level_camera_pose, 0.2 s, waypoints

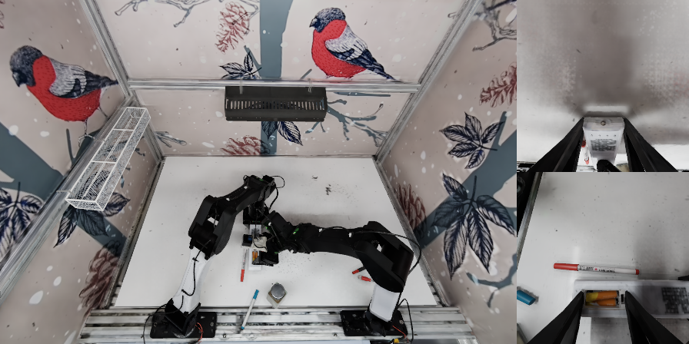R 5 852 312, -62 79 -3, 0 4 100, 52. L 3 870 438, -2 99 -14, 100 2 0, 49. Camera 884, 1 76 64, 100 -2 0
R501713328438579497500504600052 L501717360498599486600502500049

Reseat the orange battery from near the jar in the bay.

R502709328438578499500501600051 L503719362501600491600499500006
